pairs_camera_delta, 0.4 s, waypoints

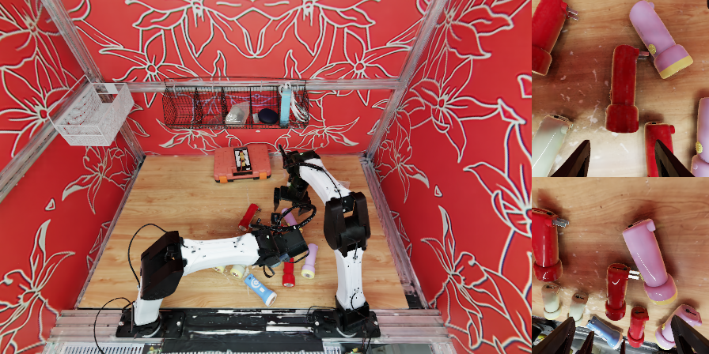R 81 125 895, -23 74 64, 97 21 11, 91. L 31 242 834, 7 15 99, 100 5 -8, 58. Camera 882, -1 -64 -77

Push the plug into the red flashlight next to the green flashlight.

R: position x=-11 y=+5 z=+10 rotation rx=-2.5 ry=+0.2 rz=+0.4 grip=-1 | L: position x=+9 y=-10 z=+10 rotation rx=-1.5 ry=-0.4 rz=+2.4 grip=+1
